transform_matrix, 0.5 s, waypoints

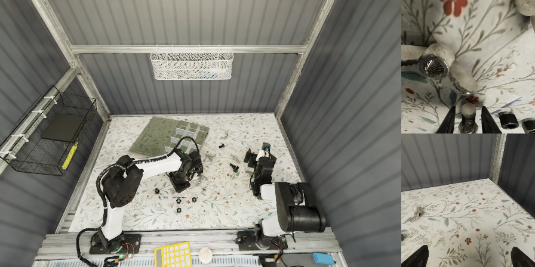R 370 -353 110, 94 -24 -26, -25 -97 -4, 94. L 229 58 17, -9 15 -98, -87 -50 0, 31. Camera -124 -50 874, 63 -1 -77, -2 -100 -1
right matrix: 0.241 -0.253 0.937 0.370 -0.101 -0.967 -0.235 -0.353 0.965 -0.038 -0.259 0.110; gripper: 0.094
left matrix: 0.488 -0.868 -0.086 0.229 -0.855 -0.496 0.154 0.058 -0.177 -0.002 -0.984 0.017; gripper: 0.031

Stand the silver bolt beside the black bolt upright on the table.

right matrix: 0.240 -0.253 0.937 0.371 -0.101 -0.967 -0.236 -0.353 0.965 -0.038 -0.258 0.111
left matrix: 0.487 -0.868 -0.096 0.229 -0.854 -0.496 0.157 0.058 -0.184 0.006 -0.983 0.017; gripper: 0.000
